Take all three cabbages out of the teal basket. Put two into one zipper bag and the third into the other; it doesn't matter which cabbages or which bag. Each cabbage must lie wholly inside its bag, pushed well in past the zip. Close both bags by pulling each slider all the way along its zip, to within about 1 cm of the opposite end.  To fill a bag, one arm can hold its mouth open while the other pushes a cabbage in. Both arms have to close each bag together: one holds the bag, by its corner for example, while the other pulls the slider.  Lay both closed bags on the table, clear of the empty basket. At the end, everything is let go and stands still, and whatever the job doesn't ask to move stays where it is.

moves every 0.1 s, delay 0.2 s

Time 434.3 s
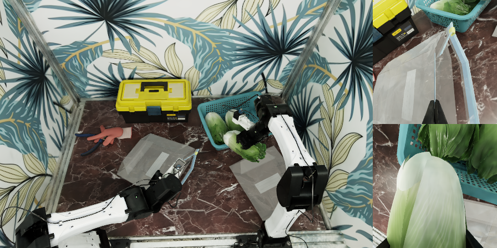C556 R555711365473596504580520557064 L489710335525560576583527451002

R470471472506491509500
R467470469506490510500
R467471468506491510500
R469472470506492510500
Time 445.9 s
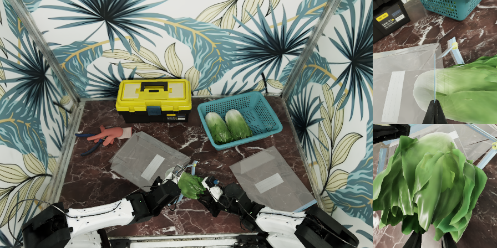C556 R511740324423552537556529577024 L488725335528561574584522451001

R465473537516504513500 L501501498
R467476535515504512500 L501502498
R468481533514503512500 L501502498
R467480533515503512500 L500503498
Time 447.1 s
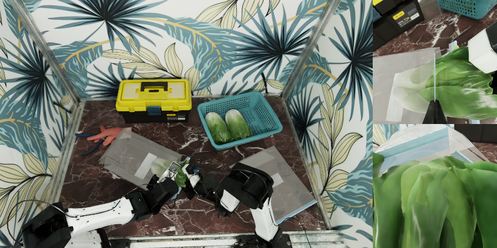C556 R489743344418531548556523580024 L483725339518559579587527459001

R482475519509503509500 L523503485494511494500
R483476517509503509500 L524503484494511493500
R481476519509503510500 L524503484494512493500
R480476519509503510500 L525504484493512493500
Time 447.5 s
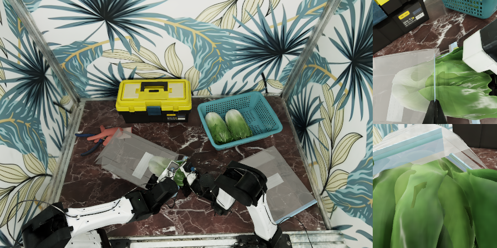C556 R486743347418527550556522580024 L481724339515558580588530462001

R480476519509503510500 L526504483493513492500
R481476518508503509500 L528505482492513492500
R483476516508503509500 L529505481492514491500
R486476514507503508500 L530505481491514491500
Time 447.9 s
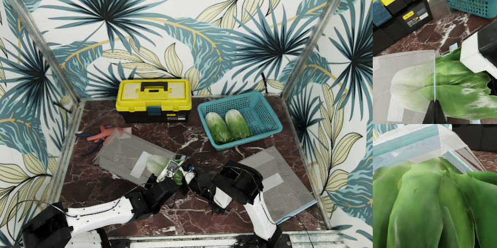C556 R484744349418525552557521580024 L480724340512557582588532465001

R486476513507502508500 L531506480491515491500
R487476513507502508500 L531506480491515491500
R487475513507502508500 L531506480491515491500
R487476513507502508500 L531506480491515491500
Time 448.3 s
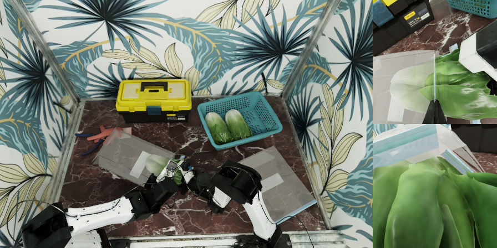C556 R483744350418524552557521579024 L480724340512556582588532465001

R487476513507502508500 L531506480491515491500
R487476513507502508500 L531506480491515491500
R487476513507502508500 L531506480491515491500
R487476513507502508500 L531506480491515491500
R497481505506501506500 L531506480491515491500
R508487497505501503500 L531506480491515491500
R518491490504500500500 L531506480491515491500
R526496485503500498500 L529505481492514491500
R530498482501499495500 L523508484493510492499
R532500481500499494500 L516511488495507493499
R524501488499500495500 L509511493496503494499
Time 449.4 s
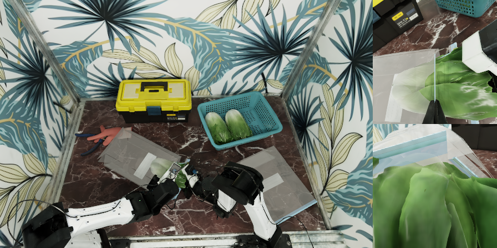C556 R490744344418526551557520580024 L485725337522560577585527455001

R525504486497499494500 L501514496498501497499
R529505482495499492500 L496516498
R528505483495499492500 L495515499
R525505483494499492500 L491512502499496500499
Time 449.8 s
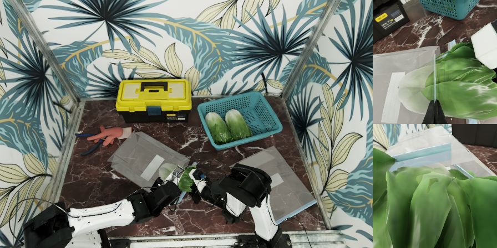C556 R499743338419531550557518580024 L490727334530560574583521448001

R522505484492498492500 L488511504499495502499
R524505480490497491500 L487512504499495503499
R525504480489496490500 L486512504499495503499
R522505480489496491500 L483514504499494505499
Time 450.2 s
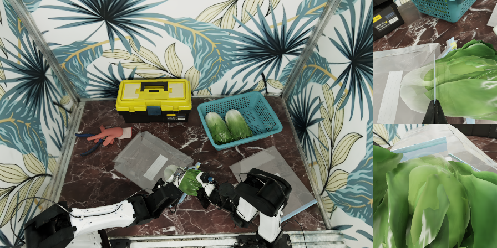C556 R507742333421539548558520579024 L492726334534559573583518447001

R520507479489496490500 L483515503499495506499
R519509478488496490500 L485513502498495506499
R519507479488496491500 L486510502498496505499
R519502480489496493500 L489503503499496504499
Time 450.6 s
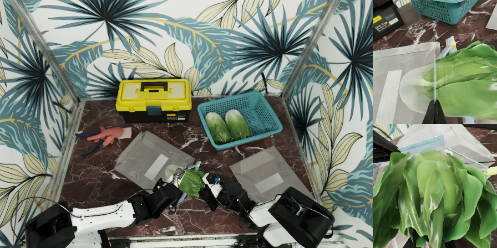C556 R513738329422545543557522579024 L491728334533559574583518448001

R517501480489497494500 L492497504500497503499
R512504483490497494500 L495494504500497501499
R509504485490497494500 L497490505501497500499
R508502490491498495500 L497489505501497500499
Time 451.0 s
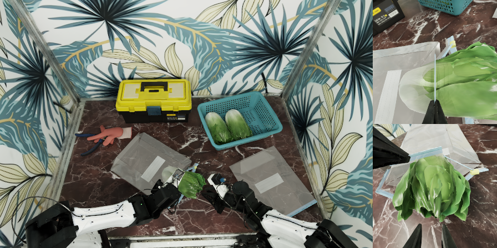C556 R518734325422548540556525579024 L489730333530562573583520448001

R507498492493498497500 L498487506
R505493494496498498500 L498486506501497500499
R504493494496498498500 L498485506
R503493495497498499500 L498485506502498499499
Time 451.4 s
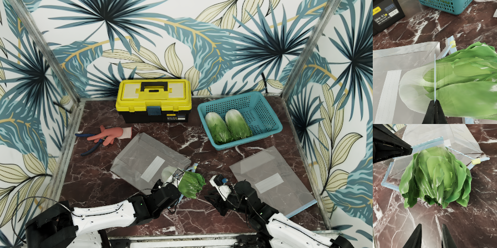C556 R520734323423552536556529578024 L489730333529562572583521448001

R503492496497499499500 L499484506502498499499
R503493496 L499483506502498499499
R502494498 L500483506502498499499
R501495499 L500484506503498499499
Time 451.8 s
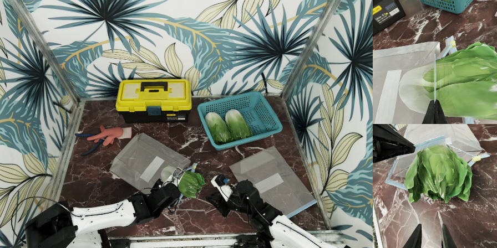C556 R521733321423553535556530577024 L489729333529563572583521449001

R500496501 L500484506503499498499
R499494501 L500484506503499498499
R499493502 L500484506503499498499
R499493502 L501486505503499499499
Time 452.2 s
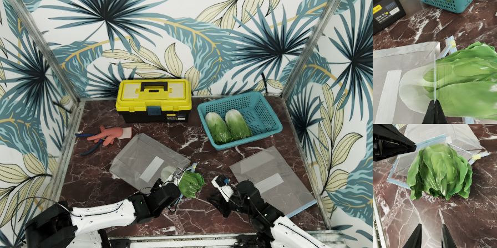C556 R522732320423554534556531577024 L488729333528563572584521449001

R499495502 L502489504503499499499
R500498501 L502492503
L501494503
L501494503
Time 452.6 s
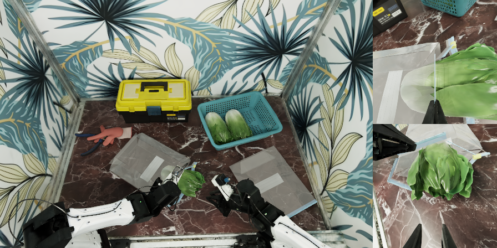C556 R521731321423553534555531577024 L489727334529563572584519450001

L501495502
L501496502
L500498501
hold
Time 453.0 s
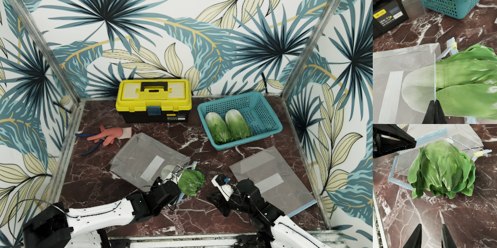C556 R521731321423554534555531578024 L489726334529562573585519450001

hold
hold
hold
hold
